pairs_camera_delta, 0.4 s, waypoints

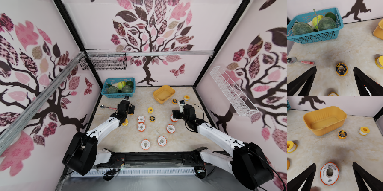R 303 135 778, -5 -18 98, 99 -11 3, 88. L -145 95 792, -1 -24 97, 99 12 4, 88. Camera 797, -1 -64 -77

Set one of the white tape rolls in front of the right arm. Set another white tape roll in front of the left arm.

R: position x=-62 y=+110 z=-47 rotation rx=-44.9 ry=-1.4 rz=-19.1 | L: position x=+114 y=+78 z=-8 rotation rx=-45.2 ry=+5.2 rz=+17.3
